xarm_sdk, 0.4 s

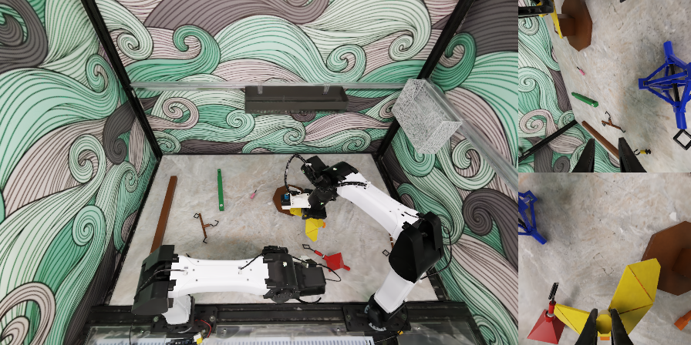R 290 -92 154, 3 25 -97, 100 -3 2, 12. L 145 33 187, 73 6 -68, -68 9 -73, 24. Camera -135 75 876, 65 -1 -76, -1 -100 1
right.set_servo_cartesian([289.6, -92.4, 154.4, 178.6, -14.8, 88.8])
right.set_gripper_position(114)
left.set_servo_cartesian([144.8, 33.5, 187.3, -133.0, 6.0, -91.1])
left.set_gripper_position(222)

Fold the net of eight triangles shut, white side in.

right.set_servo_cartesian([263.4, -17.1, 225.3, 183.7, -30.4, 83.8])
right.set_gripper_position(0)
left.set_servo_cartesian([188.6, 8.0, 241.7, -120.4, 4.7, -104.2])
left.set_gripper_position(230)
